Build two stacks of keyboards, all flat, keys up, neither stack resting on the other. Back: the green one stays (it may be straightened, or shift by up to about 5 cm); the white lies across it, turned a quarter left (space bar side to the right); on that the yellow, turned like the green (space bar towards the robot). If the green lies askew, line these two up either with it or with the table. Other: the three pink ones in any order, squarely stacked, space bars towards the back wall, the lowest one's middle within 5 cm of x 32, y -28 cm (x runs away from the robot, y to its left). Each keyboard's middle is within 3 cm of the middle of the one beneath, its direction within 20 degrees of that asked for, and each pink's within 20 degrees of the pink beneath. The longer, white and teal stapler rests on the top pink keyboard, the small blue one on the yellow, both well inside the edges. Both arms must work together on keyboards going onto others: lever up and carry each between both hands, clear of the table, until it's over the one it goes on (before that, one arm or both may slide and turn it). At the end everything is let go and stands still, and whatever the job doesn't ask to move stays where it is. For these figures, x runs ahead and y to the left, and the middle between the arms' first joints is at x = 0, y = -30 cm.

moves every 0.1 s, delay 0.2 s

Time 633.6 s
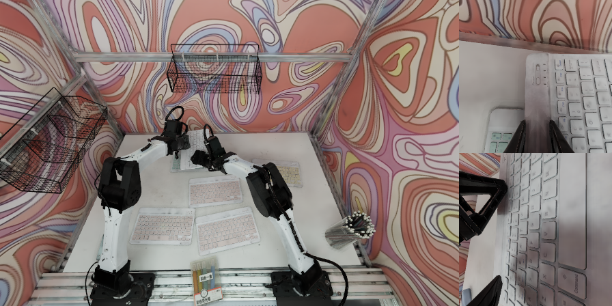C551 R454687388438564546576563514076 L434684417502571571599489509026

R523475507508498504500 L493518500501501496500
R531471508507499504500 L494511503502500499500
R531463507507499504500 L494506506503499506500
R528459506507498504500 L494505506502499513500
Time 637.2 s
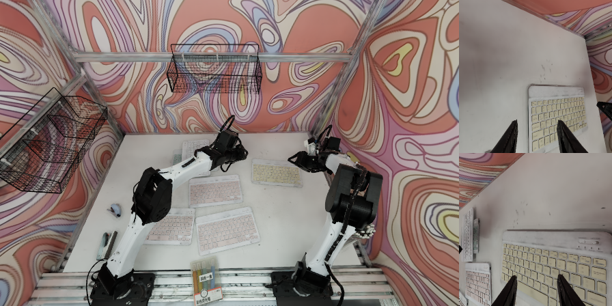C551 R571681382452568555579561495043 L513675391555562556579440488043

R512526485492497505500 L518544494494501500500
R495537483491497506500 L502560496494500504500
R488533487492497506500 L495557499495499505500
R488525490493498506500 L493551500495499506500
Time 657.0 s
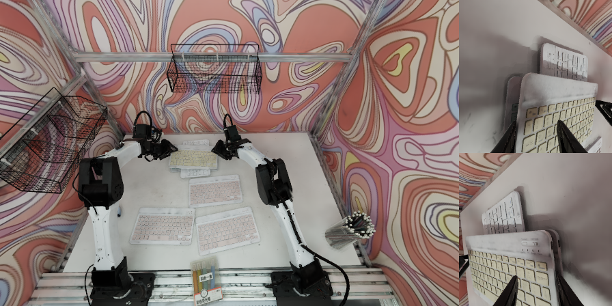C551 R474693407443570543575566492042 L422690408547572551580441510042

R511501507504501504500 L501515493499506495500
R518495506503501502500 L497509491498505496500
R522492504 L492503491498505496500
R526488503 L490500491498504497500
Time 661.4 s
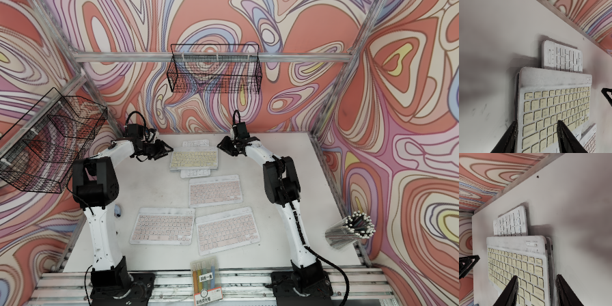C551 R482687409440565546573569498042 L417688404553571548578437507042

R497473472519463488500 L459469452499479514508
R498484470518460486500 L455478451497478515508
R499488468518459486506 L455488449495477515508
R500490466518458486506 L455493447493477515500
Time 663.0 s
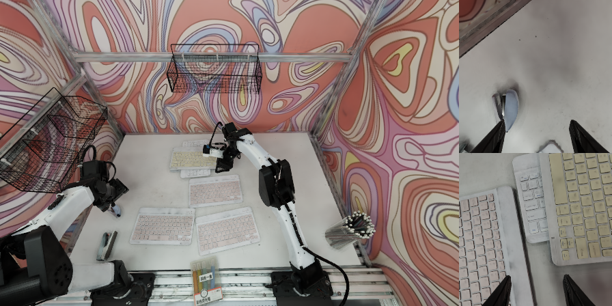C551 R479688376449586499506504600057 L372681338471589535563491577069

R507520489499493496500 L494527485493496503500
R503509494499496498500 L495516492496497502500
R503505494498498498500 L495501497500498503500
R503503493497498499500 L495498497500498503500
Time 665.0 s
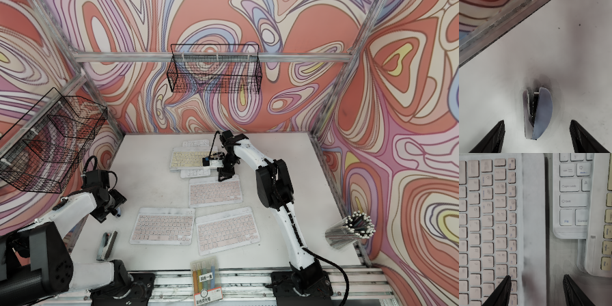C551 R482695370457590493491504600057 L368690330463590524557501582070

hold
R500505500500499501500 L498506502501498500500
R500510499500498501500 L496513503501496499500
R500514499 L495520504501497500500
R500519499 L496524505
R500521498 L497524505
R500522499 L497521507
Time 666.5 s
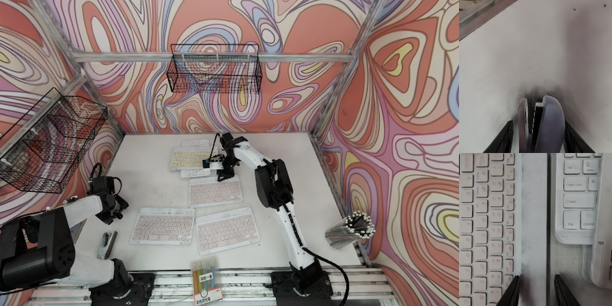C551 R481699370455589493489502599036 L367700330463590523555501584050

R504521500499500498488 L498495504501500500488
R504522500500500498488 L498493504501500500488
R502503504502500499494 L496469511505500502488
R501485505503500499494 L494445518509500503494
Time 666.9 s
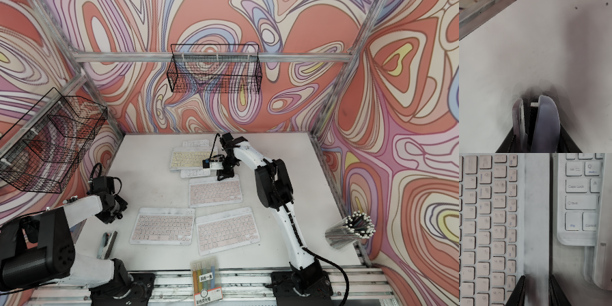C551 R481699370455589492488503599026 L367700329463590523555501584036

R511488504503500499494 L504452525507503502494
R521491503502499499504 L517475526502507501494
R537495501 L537498529495513499504
R551494502 L550505534494517498500
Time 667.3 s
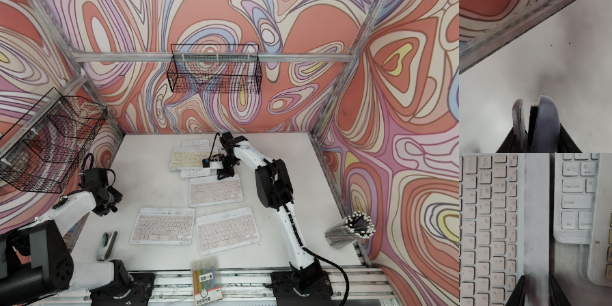C551 R481698370455589493488502599026 L366687336461587531555496583036

R561492505502500499500 L553496545497518499500
R563492507502502499500 L552490550501518500500
R560492506502504499500 L552491551501518501500
R557493504502506499500 L552494549500518501500
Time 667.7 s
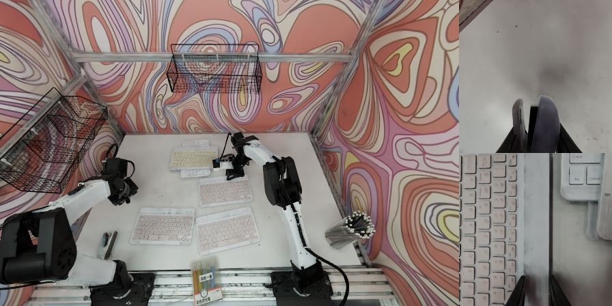C551 R495699371455589492488503599026 L382687347468589533571499571036

R556492504502509499500 L552496549499518501500
R556492505502513500500 L553496549499519501500
R557492507502519500500 L554496548499520501500
R557492508502524500500 L555497547499521501500
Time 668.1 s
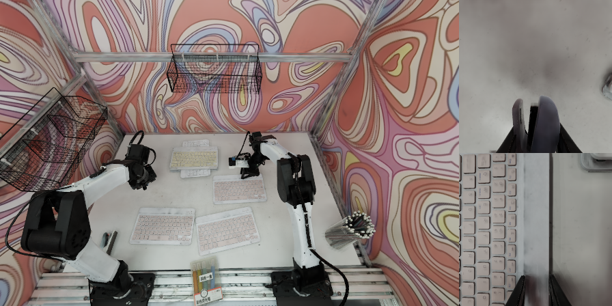C551 R512699372455589495496504600026 L400684363475588540583498556036

R555492509502532500500 L556499547499522501500
R554492509502539500500 L557501546499523500500
R548492507503545501500 L557502546498524500500
R544492507503549501500 L558503545498524500500
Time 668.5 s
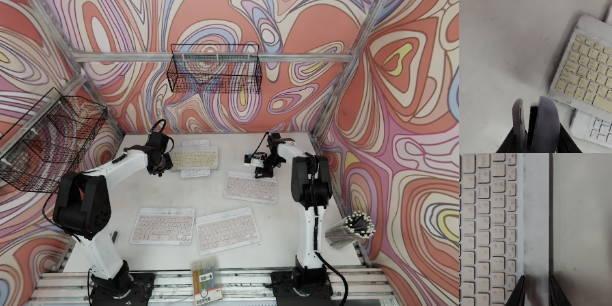C551 R529699373456590505519504598026 L417682379483587545592498539036

R536492506503551501500 L559504545498524501500
R531492507503552501500 L559506542497524501500
R526492506504553502500 L551509534497522501500
R523492504504554502500 L543512525496519501500
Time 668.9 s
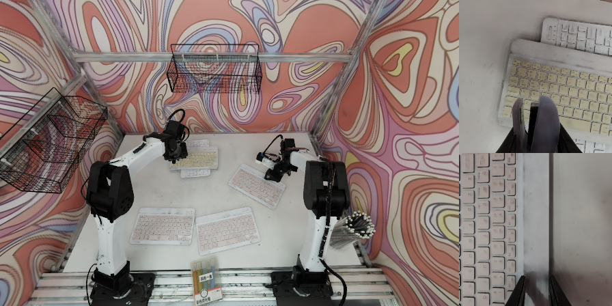C551 R540699371463590522559504581026 L434680396492587549598498518036

R520492502504555502500 L525527507494513502500
R516492500504556502500 L513540496492509502500
R509492498505556502500 L507538491493506502500
R506493496505556502500 L507529494495505501500
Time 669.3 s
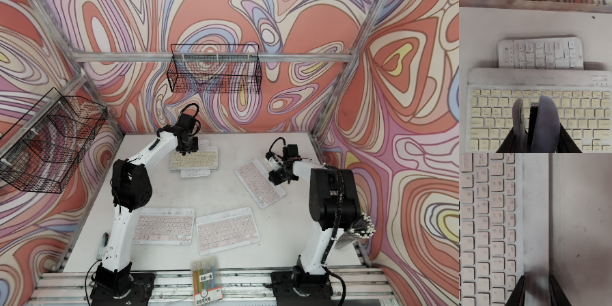C551 R546699368478591536590504544026 L445682405499587549600500504036

R505495496504557502500 L509518500498504499500
R506498495504558502500 L509512503500503498500
R505497496504558501500 L510511503500503498500
R503497496504559501500 L509511503500503499500
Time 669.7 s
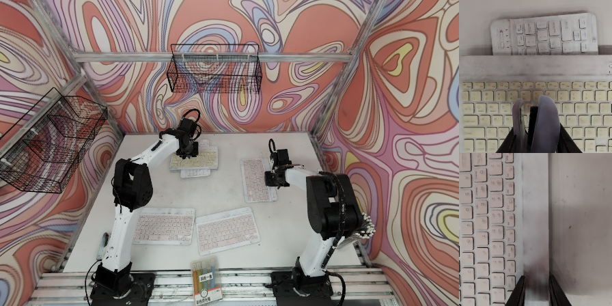C551 R543699366497591542600504498026 L444688402498590544600502502036

R502497496504559501500 L508511502500503499500
R501497497504559501500 L507508501
R503497497504559500500 L505503501
R503497496503558499500 L502500501
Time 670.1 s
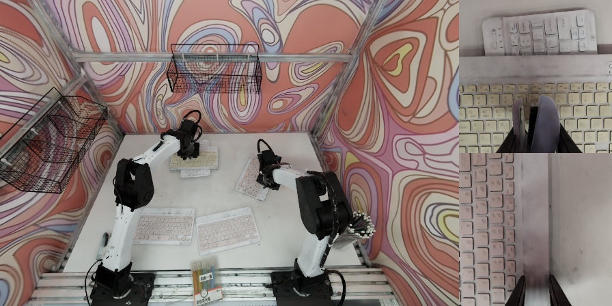C551 R540699364518591538587504450026 L446690403499590544600501500036

R503497497503558499500
R504497496503557498500
R508499492501551497500
R512501488499544495500
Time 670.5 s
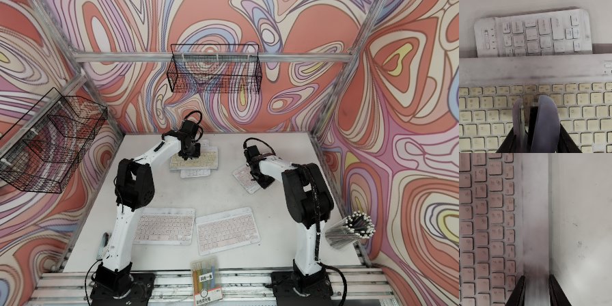C551 R536699367533591525551505414026 L447691403500589545600500499036

R513501486499530495500
R513501487499519494500
R512500490500511495500
R510500493500506495500
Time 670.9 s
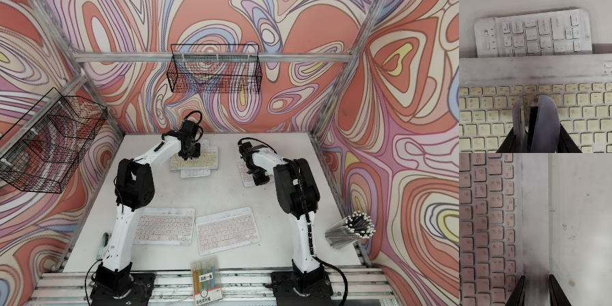C551 R536699366539591511517505401026 L447691403500589545600500499036

R509500496500504495500
R509500497500503495500
R509500497500502495500
R508500498500501495500
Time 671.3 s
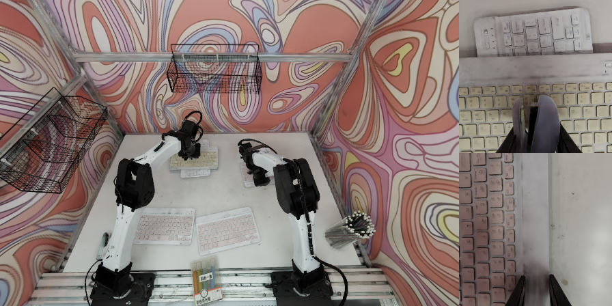C551 R537699365540591508510504401026 L447691403500589545600500499036

R507500499500500496500
R505501499500500497500
R504501499
R503502499
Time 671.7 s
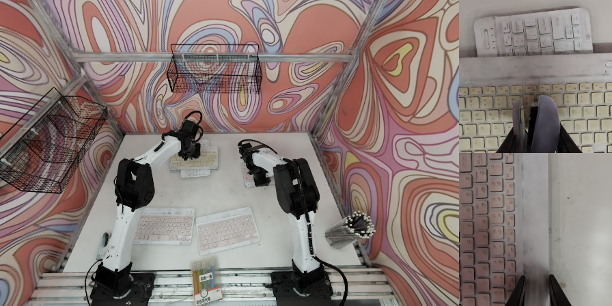C551 R538699364543590508509505401026 L447691403500589545600500499036

R502502499
R501502499
hold
hold
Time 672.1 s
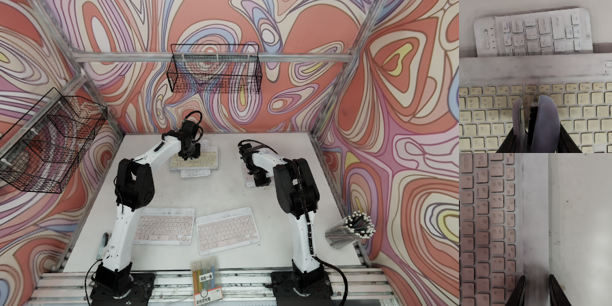C551 R539699364544589508509505401026 L447691403500589545600500499036

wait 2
R499502500 L500505500
R499504500 L500510500
R499504500 L500517500
R499504500 L501521503
R499505500499499500514 L501516505502500499514
R499506500499499500506 L502511506502500499513
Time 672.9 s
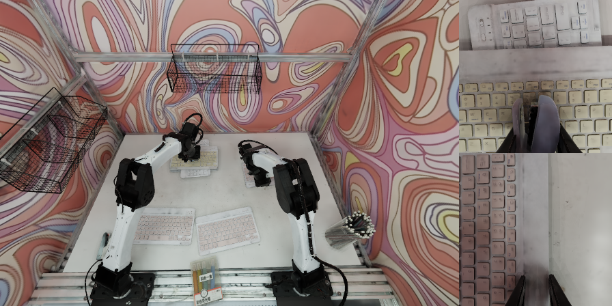C551 R539699364544589508509505401026 L446694402500590543600501499036

R498501500499500501508 L501507502500500500515
R496497500 L501503500499500500507
R494466504502500504512 L502467503503500499512
R491435509507500506509 L503430507506500498509
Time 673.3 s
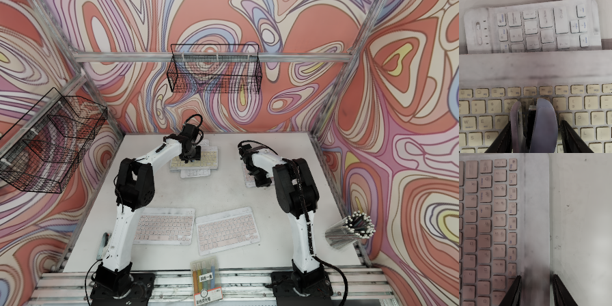C551 R540699364547588509510505401036 L447695403501589546600500499052

R487439501505499509505 L499436496503494495505
R484452488503499511500 L494454482498488493500
R477470472498498515500 L485483457489478489500
R466485464495497519500 L483494445485470486500
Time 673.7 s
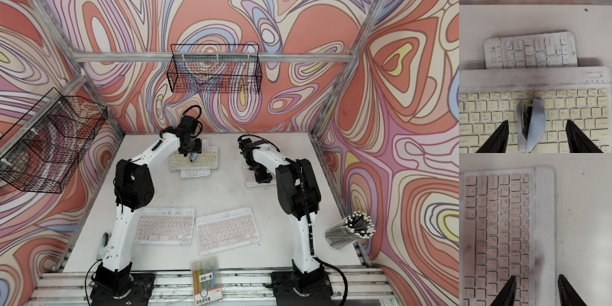C551 R539689366545588512510508401046 L448682405502587549600498500062

R458490462495496523500 L481492440486463483500
R454487464496497526500 L481484442488459483500
R452484467498498527506 L481481443490457483500
R450484471499498528506 L481485442490456484500
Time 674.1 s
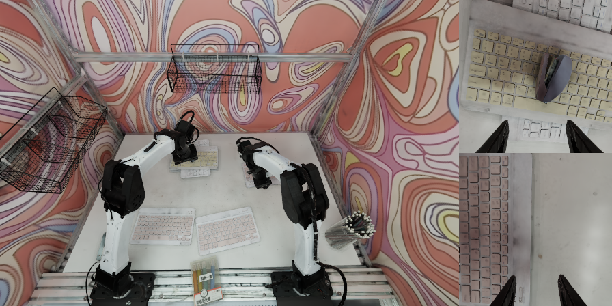C551 R534688356536593507512503401046 L442685388498594534596492527062

R449487470498498528505 L480493437489455486500
R449489470497498529500 L481497436488454487500
R449490470496498529500 L481500434488454489500
R448489470496498529500 L481501433488454490500
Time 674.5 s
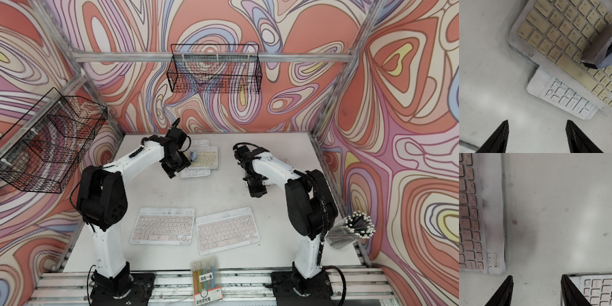C551 R523688345519598504515501401053 L435683369498597523575487564062

R447489470496497529500 L481504431488453492500
R446489470496497529500 L481507431488453494500
R452489475496498526505 L484508440489459495500
R457490481496498523505 L487508450491465496500
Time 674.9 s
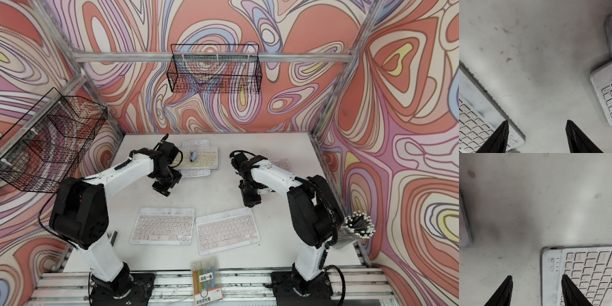C551 R513690335501600497518497402053 L428687347498600509541492591062

R467502489496500518500 L493517470492476498500
R475515494496500513500 L496528483493485500500
R481512497497501510500 L499522494495491500500
R482505499498500509500 L500515496496494500500
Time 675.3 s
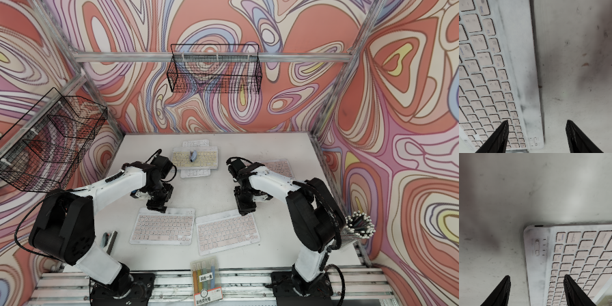C551 R506694329489599492520494402058 L424692332498600499512501599062

R483494500500500509500 L500504498498496499500
R483489501500500509500 L500500497499497499500
R484489499500500509500 L499499495498497499500
R485489499499500509500 L499499494497498499500
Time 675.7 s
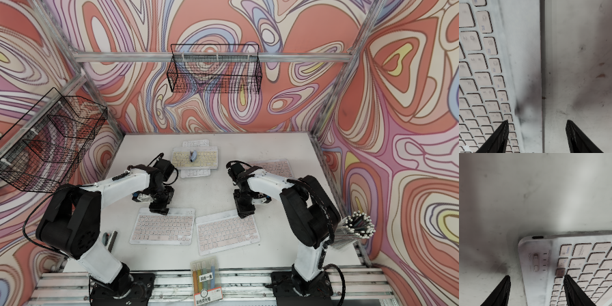C551 R505698329488599491519493402058 L424697332497600498508503600062

R486489499500500508500 L499499494497498500500
R490490500500500506500 L498499495
R493491501501500504500 L498499495
R496492502501500503500 L499499496
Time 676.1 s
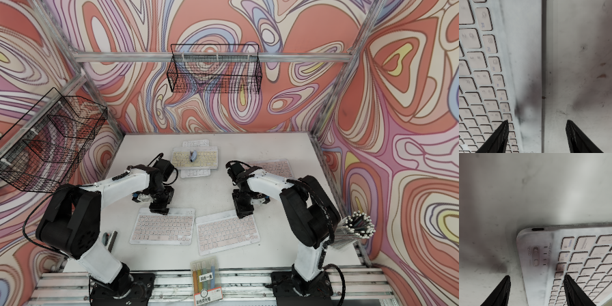C551 R503698328484598489520492402058 L424697332498600497506503600062

R498494503 L499499498
R499496503
R500498503
hold
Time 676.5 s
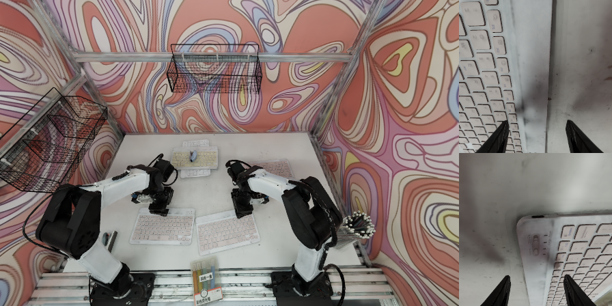C551 R501696328481598490520493402058 L424697330498600495505505600062

L500499502
L500499502
L501499502
L501499502
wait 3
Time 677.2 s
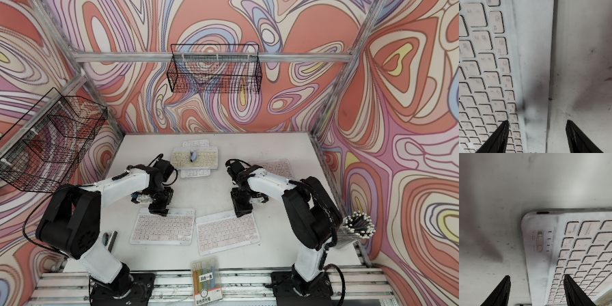C551 R501696329480597490520494402058 L424697330498600495505505600062

hold
R500505500 L500505499501499499500
R500510500500498499500 L499511498501498499500
R500514501 L499515498
R500519501 L500518499
R501523501 L501518501
R501526499 L501519501
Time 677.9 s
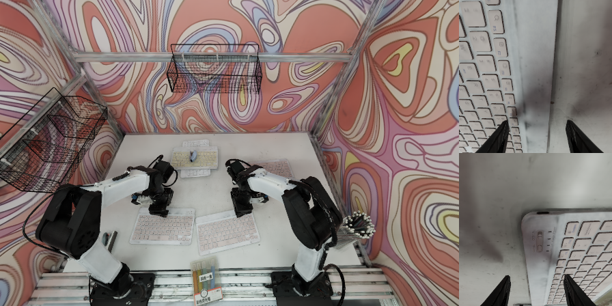C551 R501696329480597490520495402058 L424698330498600495505505600062

R503525497499499499494 L500517500500499499494
R503523497499499499494 L500516500500499499494
R502517498499499499488 L500514500500499500488
R502515499500499499488 L500512501501499500488
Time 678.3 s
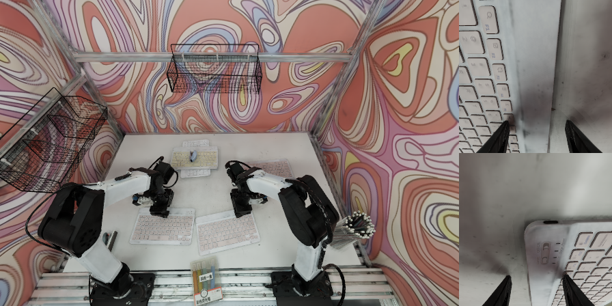C551 R500699329480597490521495402054 L424700330498600495504505600059

R502516500501499499488 L500514502501499500488
R502518501501499499488 L500515505502499500488
R502516501501499498488 L500514506503499500488
R502514502501499498488 L500512506503500500488
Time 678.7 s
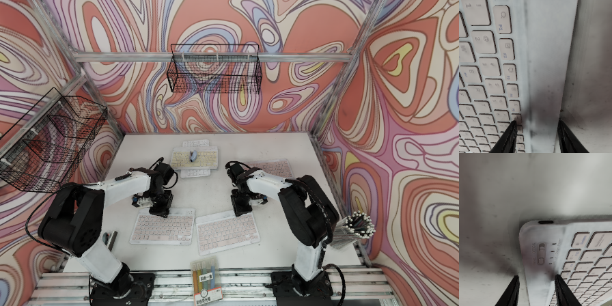C551 R500699328479597489521494402037 L424700328498600492504508600043

R502515503502499498488 L499514504502500500488
R503517503501500498488 L499515503502500501488
R501503506503500499494 L500502506503500500488
R499488509505500500494 L501489508505500500488
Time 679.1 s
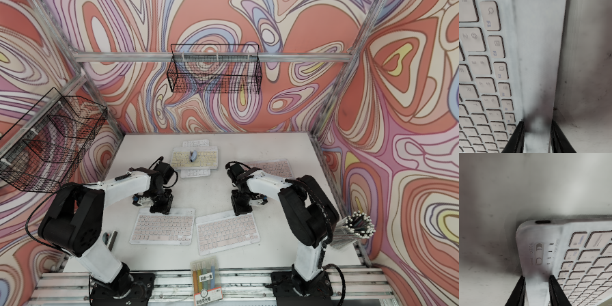C551 R500699328479597489521493402026 L424701330499600494504506600028

R502492512504499499494 L500493508504508500494
R505496516503499499504 L500496509503516501494
R509499519502498499500 L500497508502529501494
R514502521500496499500 L500498507502539502504
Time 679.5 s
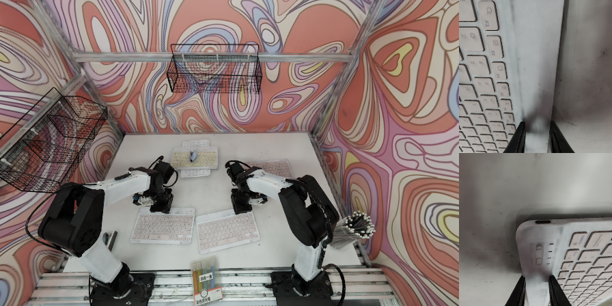C551 R500698330479597491521495402026 L424700331500600496506505600026

R515505520499492498500 L500502501500546503500
R515507518498488498500 L499504495499550504500
R512507512498481498500 L499501494500552504500
R510507509497476498500 L501498495502553503500
